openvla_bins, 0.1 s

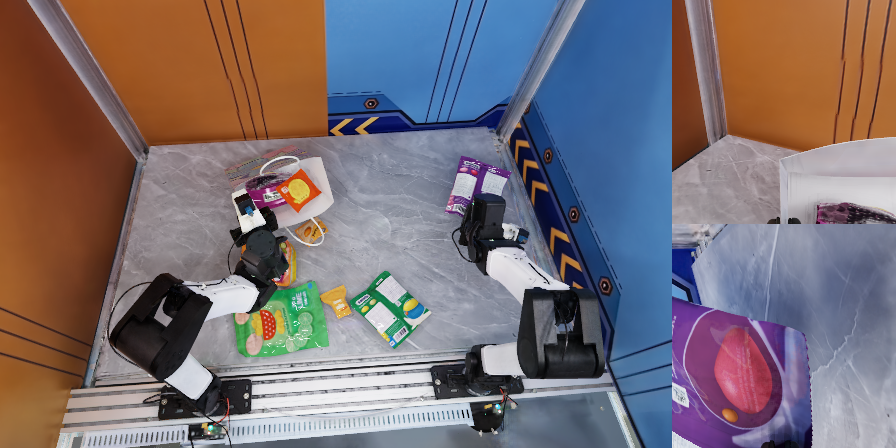R 351 -19 997, 20 -32 93, -17 92 35, 3. L -217 -50 889, -49 -77 41, 87 -42 24, 3. Camera 954, -1 -51 -86

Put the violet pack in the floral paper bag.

121 128 123 125 126 124 3 128 128 128 128 128 128 0
